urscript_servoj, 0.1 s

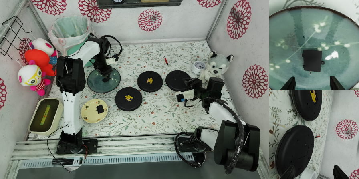R joints -13 59 18 5 -38 -110, 294 -266 115, 78 45 -44, 40 18 90, 55. L joints -15 129 109 -72 0 31, 416 195 65, -1 1 -100, -72 -70 0, 52. Camera -198 -1 832, 55 1 -84, -1 -100 -2
servoj([-0.2260, 1.0305, 0.3153, 0.0878, -0.6703, -1.9120]) # right
rq_move(102) # right
servoj([-0.2617, 2.2431, 1.9046, -1.2574, -0.0034, 0.5324]) # left
rq_move(109) # left

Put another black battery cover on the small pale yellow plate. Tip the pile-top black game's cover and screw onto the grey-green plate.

servoj([-0.3706, 1.0994, 0.2551, 0.2049, -0.7730, -2.0046]) # right
servoj([-0.2622, 2.2481, 1.9087, -1.2602, -0.0072, 0.5311]) # left
rq_move(108) # left
